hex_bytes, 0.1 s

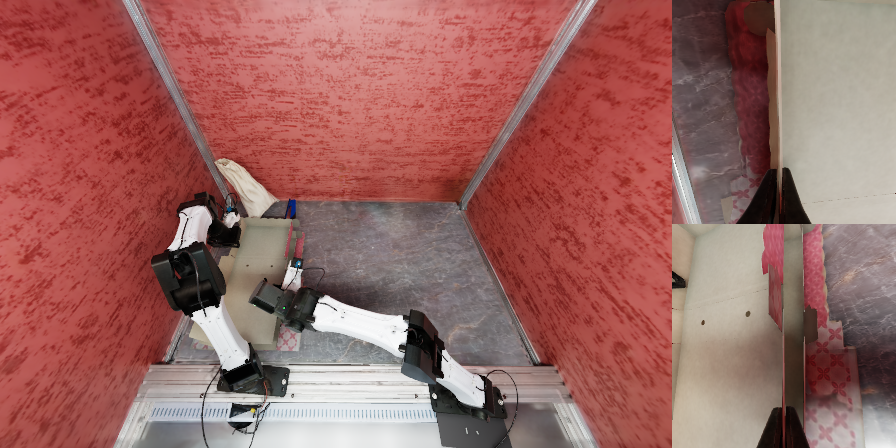R -156 671 283, -31 72 62, 91 40 -2, 2. L -369 695 465, 11 98 18, 99 -11 -3, 2. Camera 800, 1 77 63, 100 -1 0

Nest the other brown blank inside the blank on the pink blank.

7D780D8227CD7FA7EFFFF7E67FF83E800800800FFF
